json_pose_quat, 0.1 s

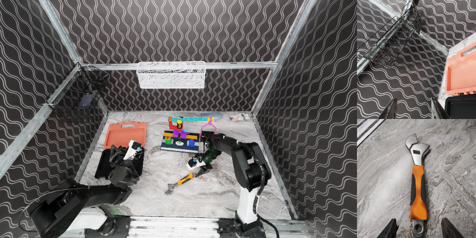R 251 -101 56, -36 61 -71, 86 51 0, 54. L 295 285 220, 81 59 8, 38 -42 -83, 43. Camera -82 -44 870, 66 4 -75, 3 -100 -3
{"right": {"position": [0.251, -0.101, 0.056], "rotation": [0.331, -0.460, -0.802, -0.188], "gripper": 0.054}, "left": {"position": [0.295, 0.285, 0.220], "rotation": [0.528, -0.669, 0.117, -0.511], "gripper": 0.043}}

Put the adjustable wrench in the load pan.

{"right": {"position": [0.252, -0.099, 0.054], "rotation": [0.324, -0.461, -0.804, -0.193]}, "left": {"position": [0.295, 0.284, 0.220], "rotation": [0.528, -0.669, 0.118, -0.510]}}
